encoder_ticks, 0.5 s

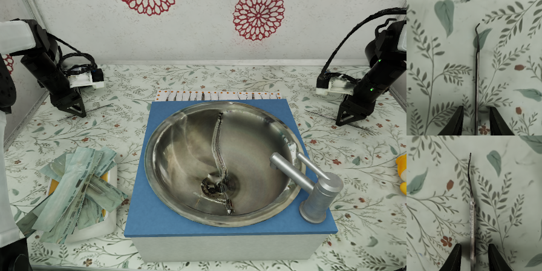R joints -10 133 105 -60 -14 -70, 458 -353 14, 11 20 -97, 86 -51 0, 32. L joints 16 144 124 -68 13 76, 487 400 14, 10 -21 -97, -87 -48 1, 29. Camera -71 13 486, 70 3 -72, 3 -100 -2
1929,3562,3238,1368,1894,1254,32,2226,3691,3464,1276,2193,2907,29

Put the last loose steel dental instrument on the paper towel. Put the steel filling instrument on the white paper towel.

1929,3562,3238,1368,1894,1254,32,2225,3696,3478,1266,2192,2906,30
